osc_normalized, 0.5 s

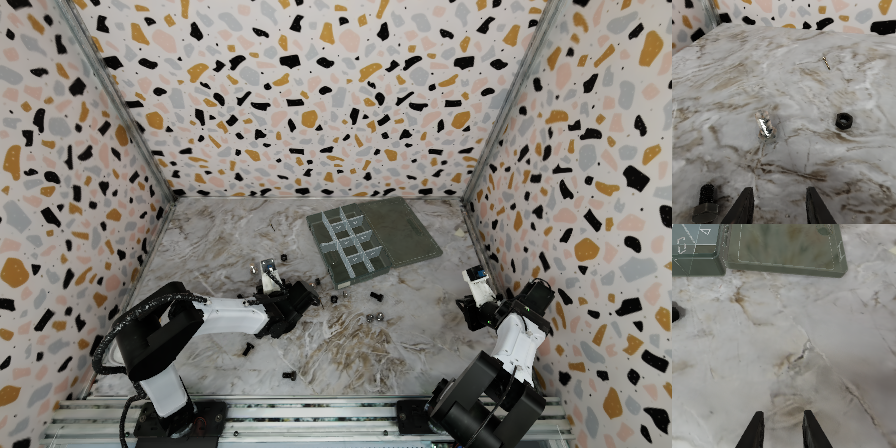R 246 -397 123, 68 24 -69, 33 -94 1, 25. L 328 136 89, 83 39 -40, 39 -92 -9, 32. Camera -131 -47 883, 65 -2 -76, -1 -100 1

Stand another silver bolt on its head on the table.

[0.000, 0.000, 0.000, 0.000, 0.000, 0.000, 0.48, -0.269, -0.240, 0.003, -0.056, 0.182, -0.408, 0.30]
